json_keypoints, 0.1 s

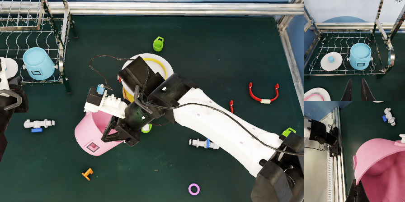R 220 74 193, -27 70 -66, 87 -11 -48, 3. L 380 323 186, 91 1 -42, 0 -100 -2, 14. Camera -4 4 866, 43 -6 -90, -3 -100 5
{"right": {"points": [251.8, -10.3, 272.2, 209.5, 75.2, 198.5, 229.6, 72.5, 187.5]}, "left": {"points": [271.1, 321.2, 236.0, 380.1, 305.6, 185.2, 379.9, 339.6, 185.8]}}

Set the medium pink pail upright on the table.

{"right": {"points": [250.3, -0.7, 270.0, 211.9, 74.2, 183.9, 230.9, 74.2, 177.8]}, "left": {"points": [270.2, 325.4, 240.4, 379.4, 315.4, 188.8, 377.1, 349.6, 188.6]}}
